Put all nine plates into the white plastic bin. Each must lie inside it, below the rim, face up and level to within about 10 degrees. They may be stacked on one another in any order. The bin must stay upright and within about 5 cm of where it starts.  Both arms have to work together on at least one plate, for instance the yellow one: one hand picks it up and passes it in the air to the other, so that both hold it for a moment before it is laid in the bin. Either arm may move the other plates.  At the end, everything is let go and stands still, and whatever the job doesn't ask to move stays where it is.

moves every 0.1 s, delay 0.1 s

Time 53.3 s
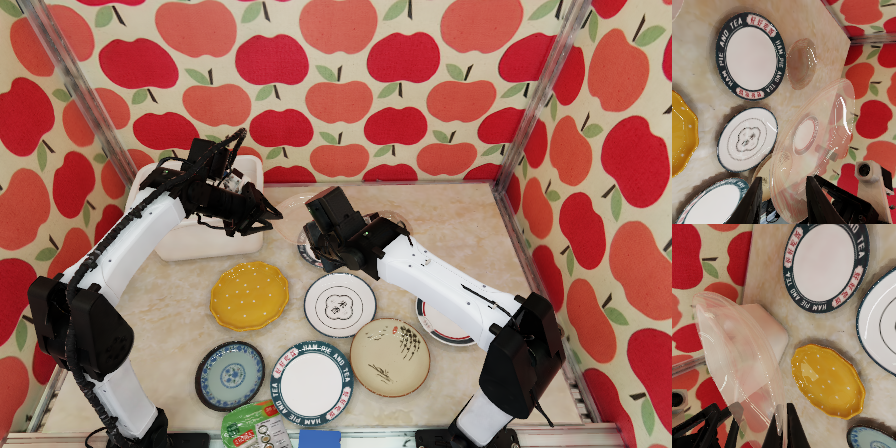C550 R485654372465570562538571441004 L461651381565571527566430525023

L501511499496498500488
R498501499 L501507498
R497500500 L500505499
R496498501 L499503500
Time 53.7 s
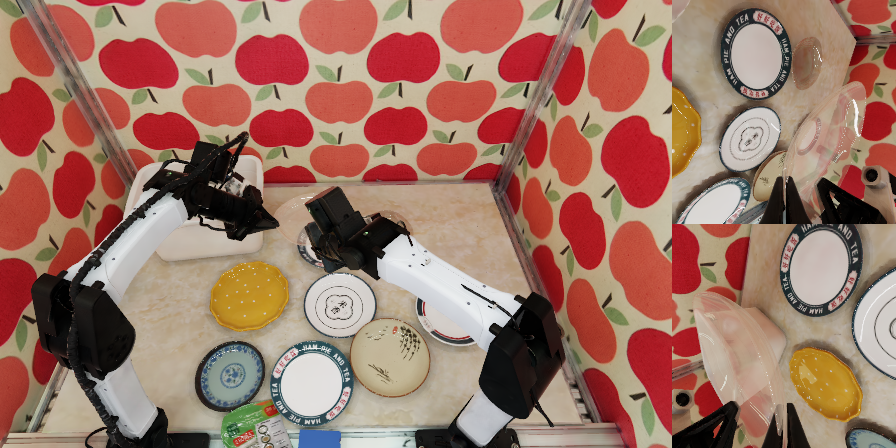C550 R486655372467571562538570440004 L461654381565572525566430527004

R496498501 L499502500
R497498501 L499502500
R497497501
R497497501
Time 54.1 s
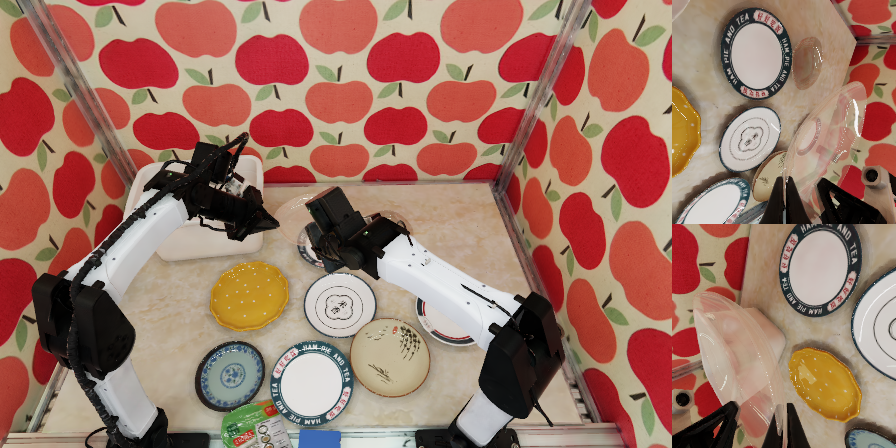C550 R486655372467571562538570440004 L462654381565572525566430528004

R497497501
R497497501
R497497501
R497497501
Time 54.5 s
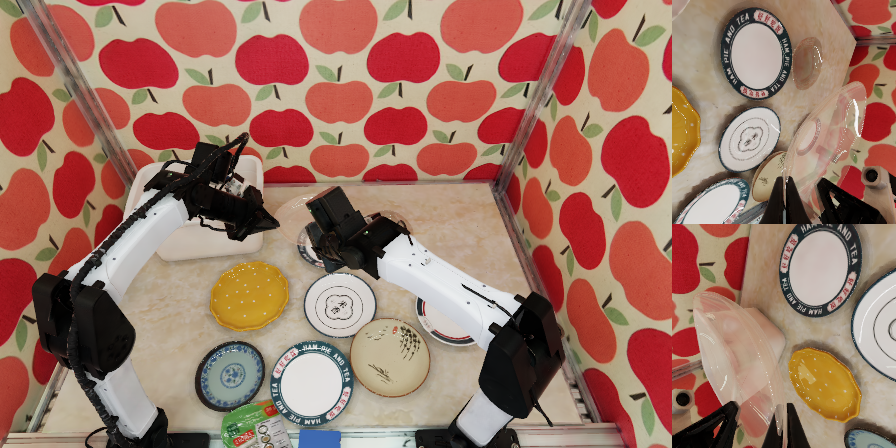C550 R486655372467571562538570440004 L462654381565572525566430528004

R497497501
R497497501
R497497500
R497497500
R497497500
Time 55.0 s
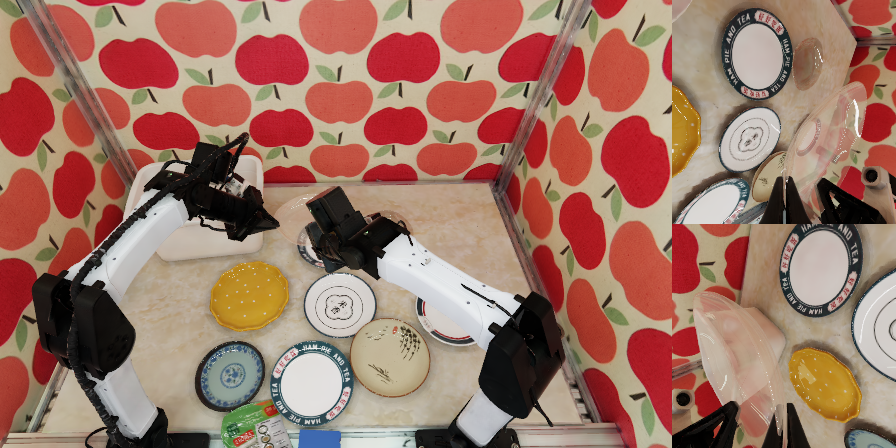C550 R486655372467571562538570440004 L462654381565572525566431529004

R497497500
R498497500501500501529
R498497500501500501529
R500500499500500499520
R509507498497502496500 L502496500503503500497
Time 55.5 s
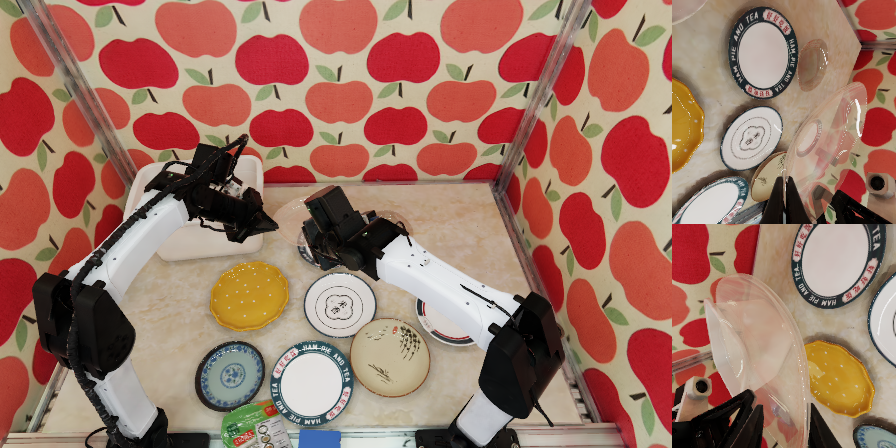C550 R483653373461567563536574443032 L461655381564573525565432533004

R510507498497502496500 L502496500503503500497
R509507498497502496500 L502496501503503500497
R514501492497502495500 L502496501503503500497
R519495485497503495500 L502496501503503500497
R524485479498505496500 L494493507503501499497
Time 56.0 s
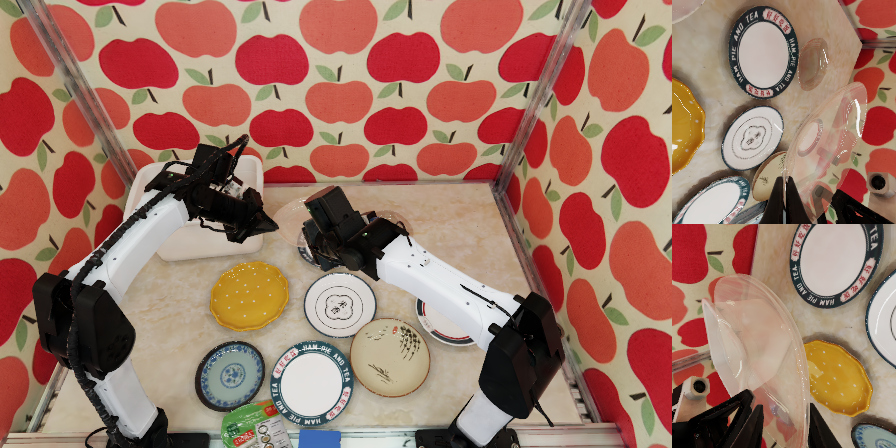C550 R483653372462568562537573443032 L461655380563573524566432531004

R526478475499507497500 L486490513503499498497
R536485478501512498500 L478488519503497497497
R546495483501517499500 L472488521503496496497
R550507489500518498500 L473489519502496496497
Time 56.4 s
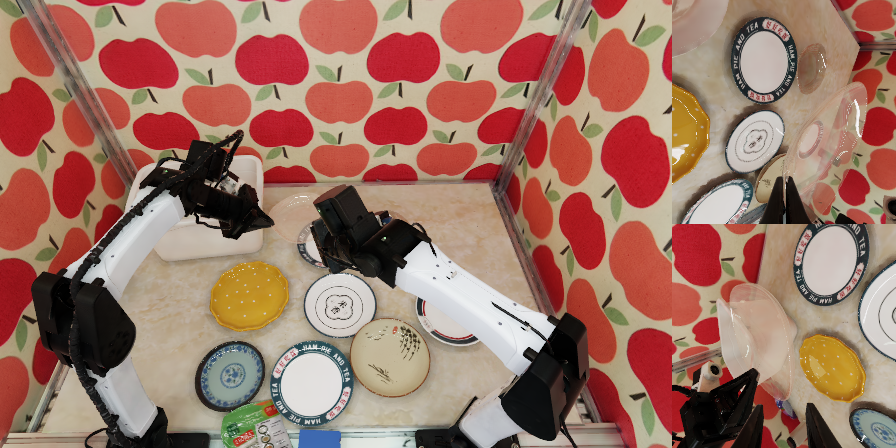C550 R489643365462565566533576444032 L457654383563573527566431530004

R553517493499518497500 L473489518502497495497
R553520497499518497500 L472488519502497495497
R557520498500518497500 L469488521502497495497
R543514500500514498500 L478490515502498496497
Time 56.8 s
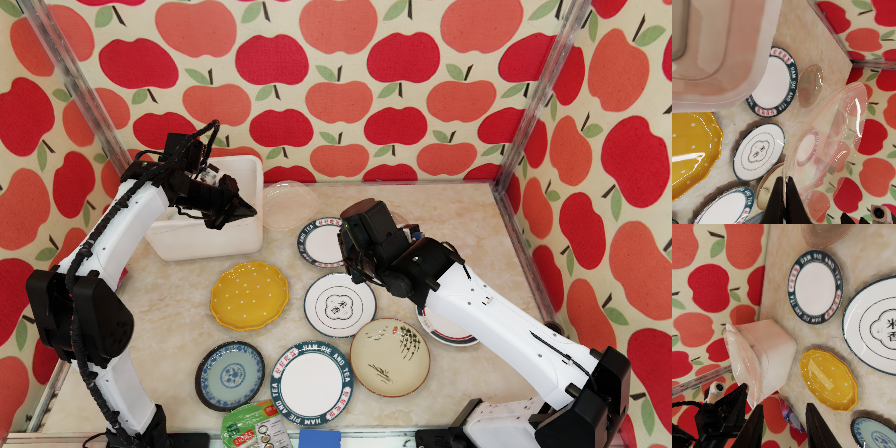C550 R503644362471563572525578442032 L447652389563571531563430532004

R541512500501513498500 L478492515502499496497
R543514501501513498500 L475493516501498495497
R552519499500514497500 L469492521502497495497
R541515499500512497500 L475494516501497496497
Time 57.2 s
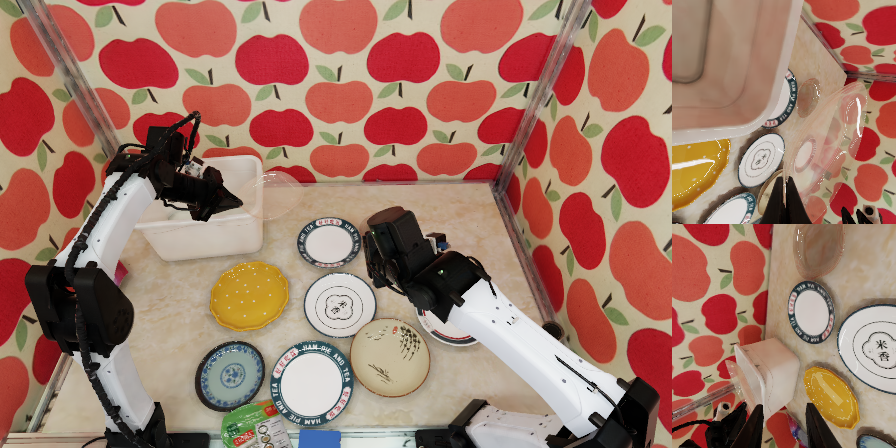C550 R515645361478560577517580442032 L438651395563569535561428533004

R539514499500511497500 L475495515501498496497
R541516499500510497500 L475495516502498496497
R550520498500512496500 L470495520502498495497
R538517497499508497500 L475496515501498496497
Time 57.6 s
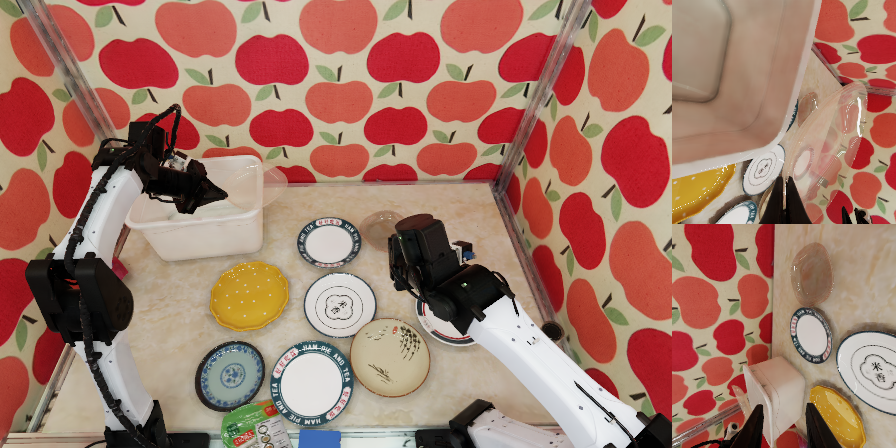C550 R527646361486557581510582444032 L429650400562568538559427535004

R534515497499506497500 L474497514501497496497
R536517498499506497500 L476498513501498496497
R545520497499509497500 L472498517502498496497
R532518496498506497500 L479498513502498496497
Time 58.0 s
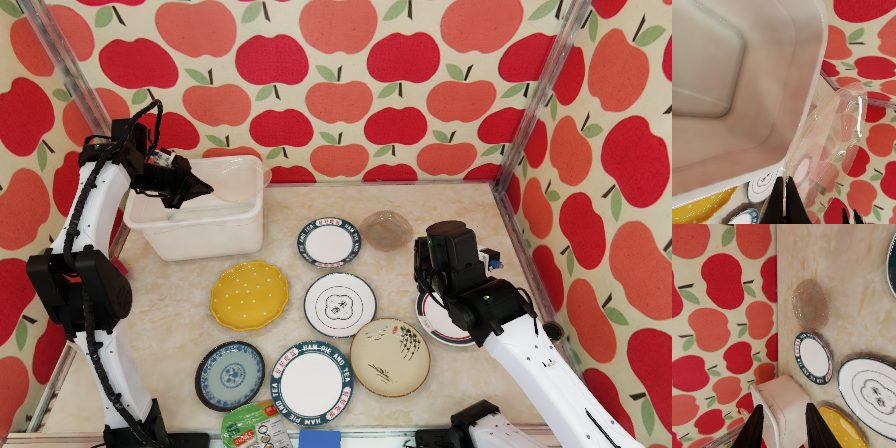C550 R540647361495554584505584446032 L420651406561567541557426536004

R531516497499505498500 L478501511501498497497
R534518498499505498500 L480501510501498497497
R543520497499507498500 L477502514502498496497
R530517497498504498500 L482502510501499496497
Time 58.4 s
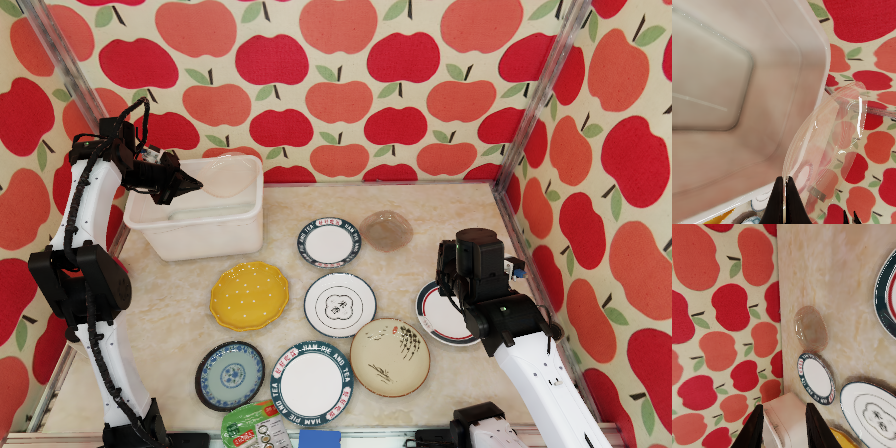C550 R553648360503552586500586448032 L413652410560566544555425537004

R528516497499503498500 L481502508501499496497
R531517498499504499500 L483501508501499497497
R539519497499506499500 L483501509502499497497
R540517497499506499500 L482503509501499497497
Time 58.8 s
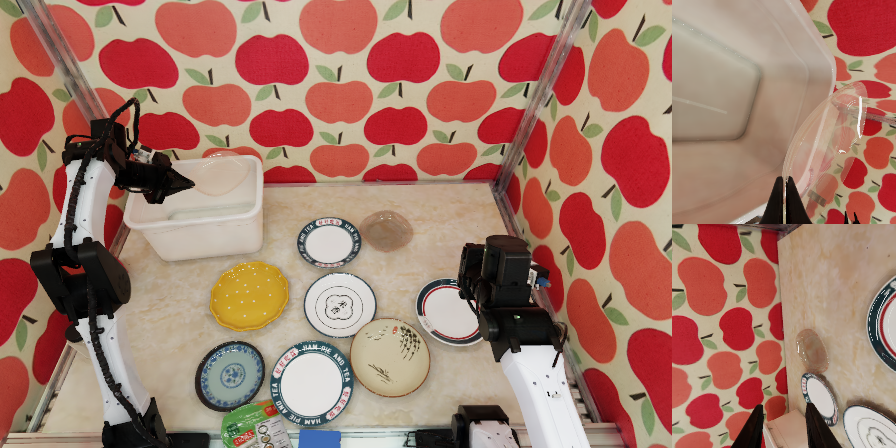C550 R564650359510549586497587451032 L407654413560566546554425537004

R535516498500504499500 L483504508501499496497
R528515499500503499500 L487502506501499496497
R523515499499502499500 L492500503501499496497
R519513499499501499500 L496496501501500497497
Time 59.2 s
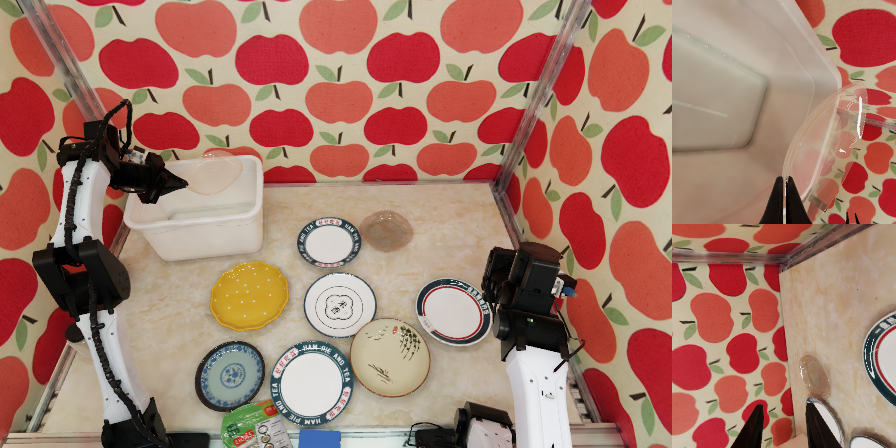C550 R577652359518547586493588453032 L402656415559566547554425538004

R517514499499501500500 L499496501501500497497
R514516500498501501500 L499496501501500497497
R509516500497500501500 L499497501501500497497
R508515500497501501500 L499497501501500497497
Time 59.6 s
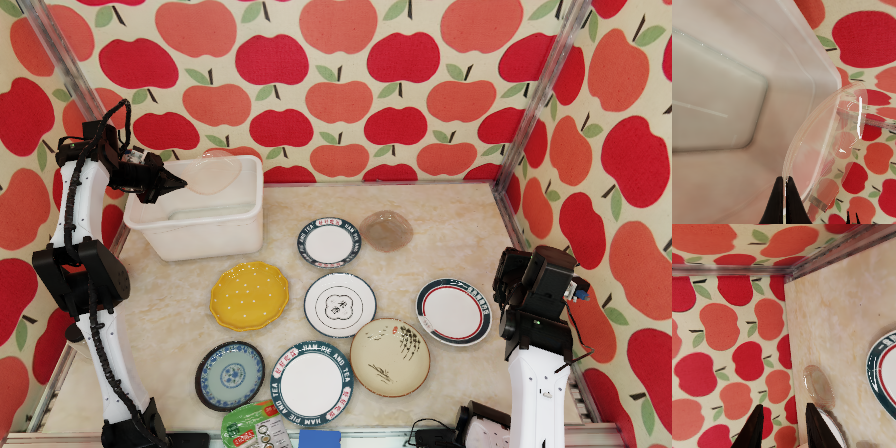C550 R582651358521544587493590456032 L401656415559566547554425538004

R509515499497501501500 L498497501501500497497
R511516498497502501500 L498498501
R512516498497502501500 L498499502
R511516498497502501500
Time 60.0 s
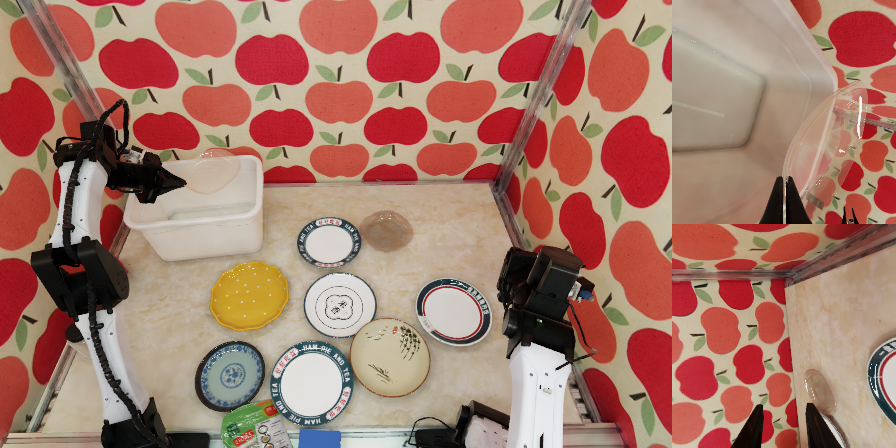C550 R585652358523543587493590457032 L401655415561564547552423537004

R508516499496501501500
R504516499496501502500
R502515499496500502500
R502515498496500502500
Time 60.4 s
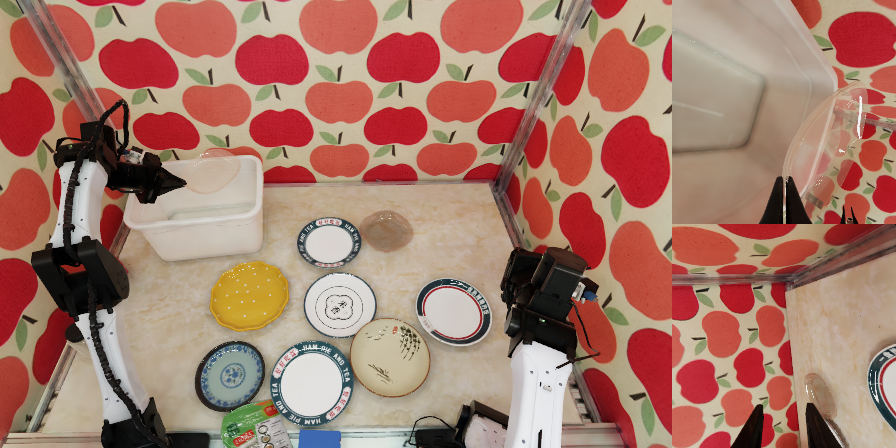C550 R587652359523543587493590457032 L401656415561564547551423537004

R502515498496500502500
R503515498496501501500
R502513499497501501500
R501509499
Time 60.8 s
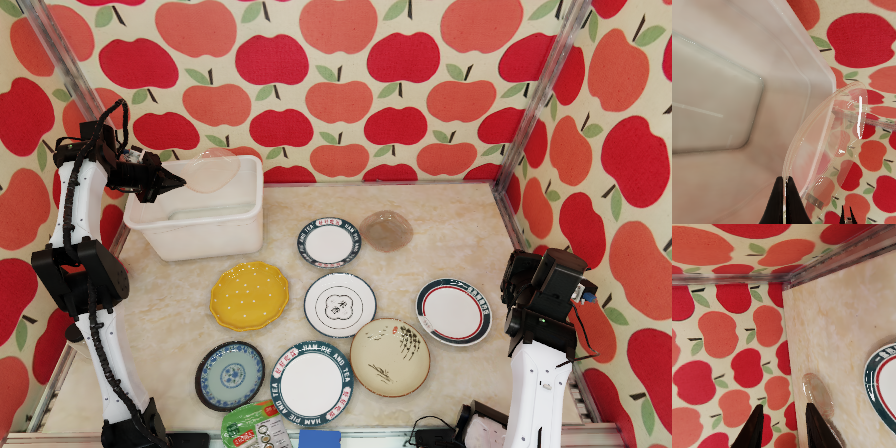C550 R587654358523545586492589455032 L401656416561563548551423537004

R501503499
hold
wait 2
L498510500499502501497
L495520500499504503497
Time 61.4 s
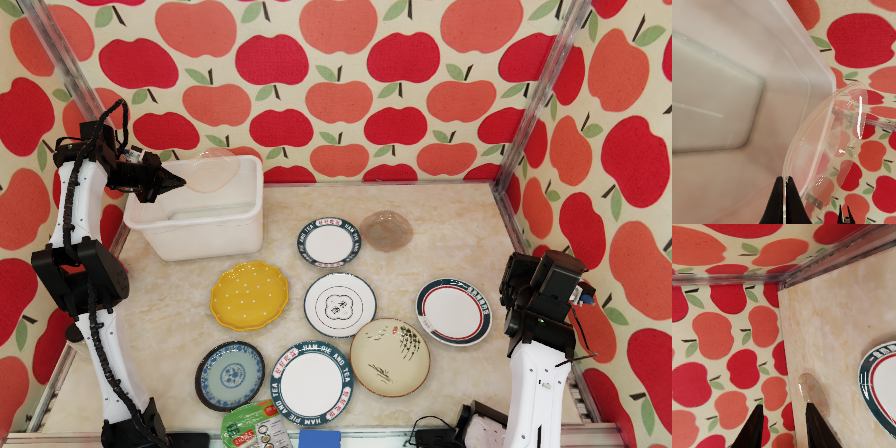C550 R587656358522546586492589454032 L401656416561563548551423537004

L493534499498506505497
L491545498496507507497
L492542496496506507497
L493547497494505509497
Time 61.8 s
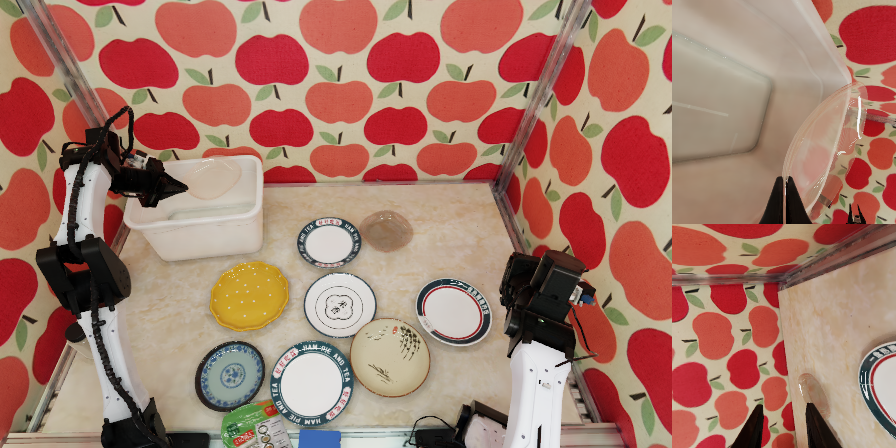C550 R587656358522546586492589454032 L400663417562565544555424535004

L495550497494504510497
L496549499494504511497
L497553499493503512497
L498551500494502513497
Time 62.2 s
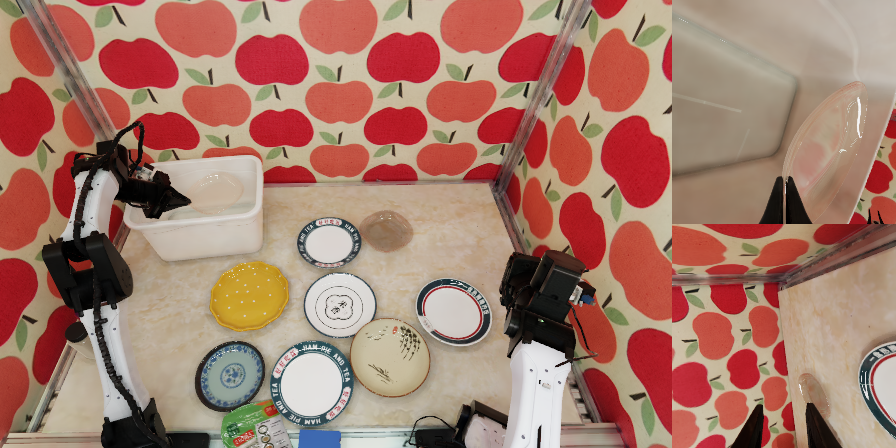C550 R587656358522546586492589454032 L398675417558571539560430538004

L500547499495502512497
L499541499496502511497
L498534499497501510497
L497530499497500509497
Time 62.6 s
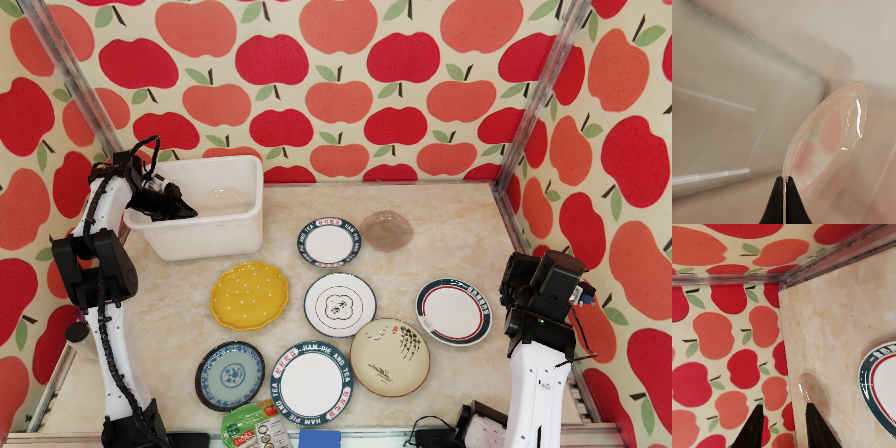C550 R587656358522546586492589455032 L399686417553577535566436540004

L498527497496500508497
L498521497497501507497
L499520496497500506497
L499522495496500505497
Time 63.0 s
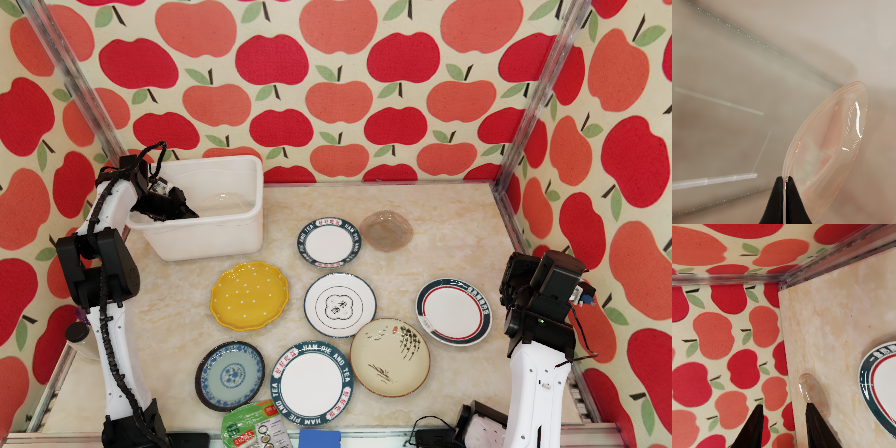C550 R587656358522546586492589455032 L399691418549580535569440540004

L499522494495500505497
L500519495496500505497
L500520495496500505497
L500518494495500505497
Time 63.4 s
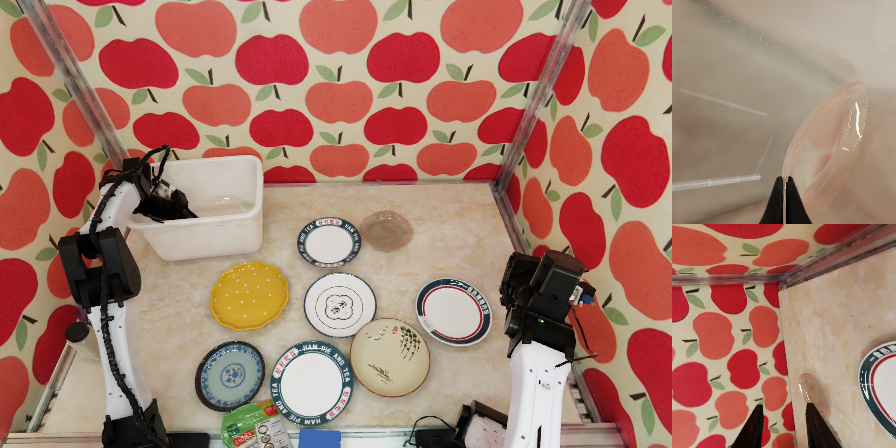C550 R587656358522546586492589455032 L398694418547581535571442540004

L500516493495500504497
L499513494496500503497
L499511494496500503497
L499511494496500503497
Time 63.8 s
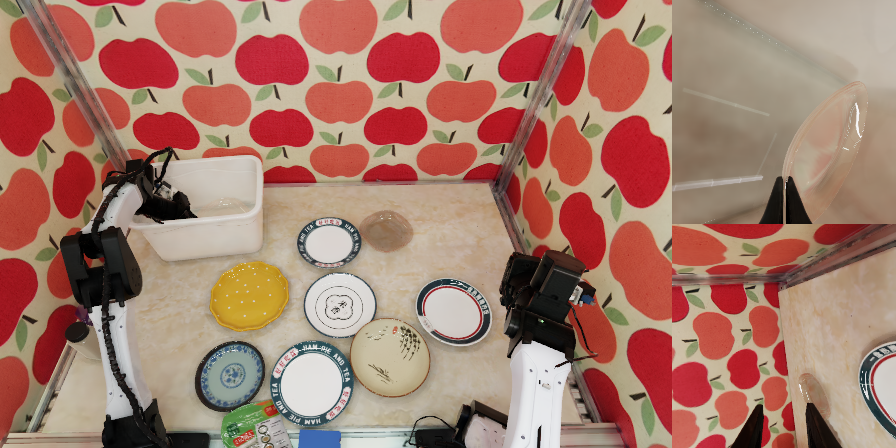C550 R587656358522546586492589455032 L399695418546582534571443541004

L499511494496500503497
L500510494496500502497
L500508494497500501497
L501506495
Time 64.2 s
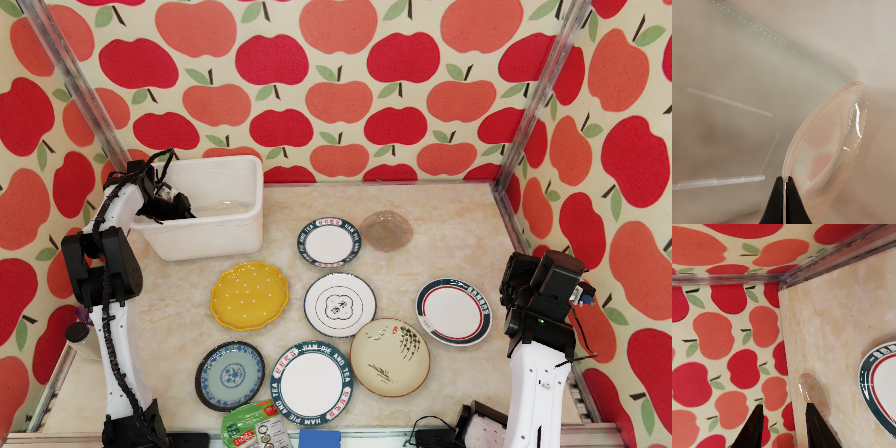C550 R587656358522546586492589455032 L398697418544583533572445542004

L500503496
hold
L500497500
L500497500
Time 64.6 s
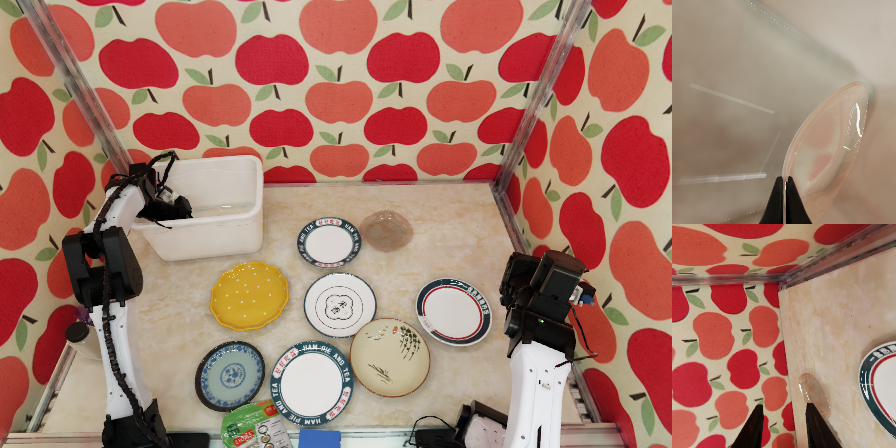C550 R587656358522546586492589455032 L398699417544584531572446543004

L501497500
L501497500
L500497500
L500497500
L500497500
L500497500
L500497500
L500497501
L500497501
L500496501
L500497501
L500497501
L500501501500500501497
L501504501500499502497
L501504501
L500504501
L499500502501499502514
L498499503501499502509
L498499503501499502506
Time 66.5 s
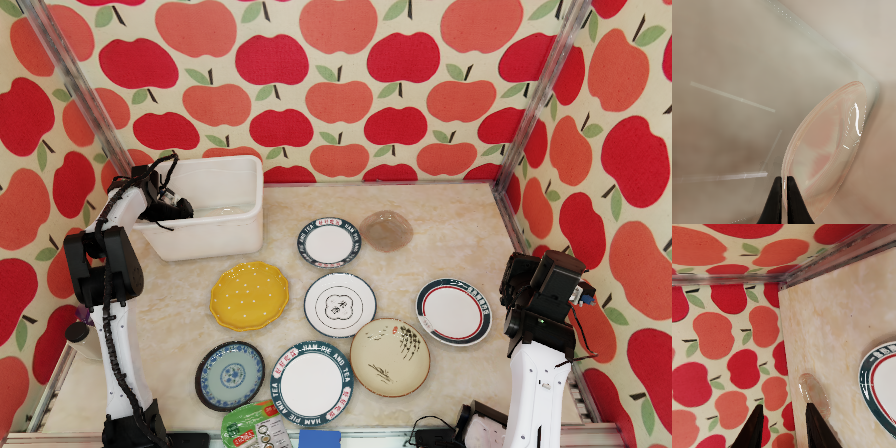C550 R587656358522546586492589455032 L399700416544585530573447543010

L498498502
L498498502
L499498502
hold
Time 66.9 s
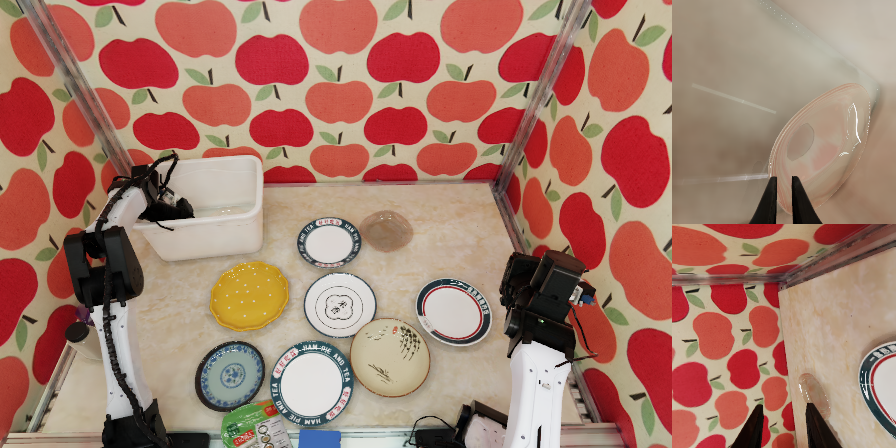C550 R587656358522546586492589455032 L399700417543585530573447543013

L501503502500500501506
L502507503501501501506
L504512504501502501511
L504517504500503501508
